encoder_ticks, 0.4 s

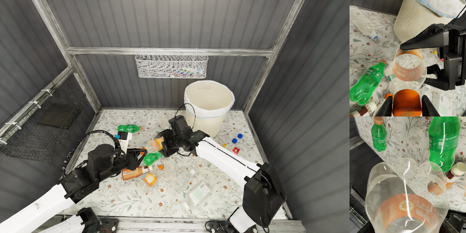R joints 38 93 75 -26 -22 101, 311 30 206, 27 71 -65, -69 -32 -65, 59. L joints -40 51 41 -15 2 -30, 248 95 243, 68 -60 -42, -40 -78 47, 29. Camera -62 -59 809, 68 2 -74, 2 -100 -1
2484,3112,2905,1753,1794,3201,59,1597,2625,2520,1876,2068,1701,29

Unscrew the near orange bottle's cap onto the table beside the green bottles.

2481,3113,2909,1752,1793,3199,19,1596,2565,2535,1796,2066,1675,0
